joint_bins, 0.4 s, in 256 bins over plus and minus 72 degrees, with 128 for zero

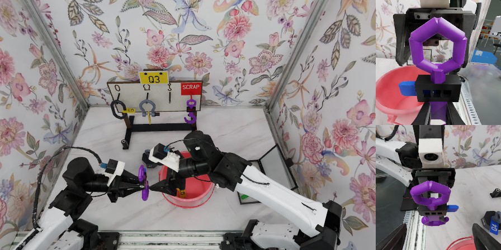R joints 54 69 68 -29 -32 -12, 138 39 317, -1 90 -43, 99 -4 -9, 84. L joints -20 38 24 8 71 0, 126 90 275, -1 -100 -4, -99 1 10, 20. Camera -130 -55 880, 64 0 -77, 0 -100 1

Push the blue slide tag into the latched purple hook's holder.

129 129 128 129 129 128 229 128 128 128 128 128 128 0
